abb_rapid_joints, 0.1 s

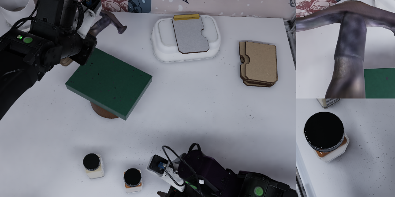R joints 62 55 40 -38 2 -6, 127 -71 136, 29 52 -80, 91 -40 7, 67. L joints -20 98 93 -39 -3 15, 451 144 248, 68 -19 -71, -47 -86 -22, 31. Camera -12 4 833, 45 -3 -89, 1 -100 4
T_ROB_R: MoveAbsJ [62.0,55.3,39.7,-37.8,2.5,-6.3], vmax, fine, tool0;
T_ROB_R: g_MoveTo 67.0;
T_ROB_L: MoveAbsJ [-20.1,98.2,93.0,-39.2,-3.3,14.6], vmax, fine, tool0;
T_ROB_L: g_MoveTo 30.9;

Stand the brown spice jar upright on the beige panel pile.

T_ROB_R: MoveAbsJ [64.1,57.1,41.7,-35.8,2.1,-3.0], vmax, fine, tool0;
T_ROB_R: g_MoveTo 69.7;
T_ROB_L: g_MoveTo 0.5;
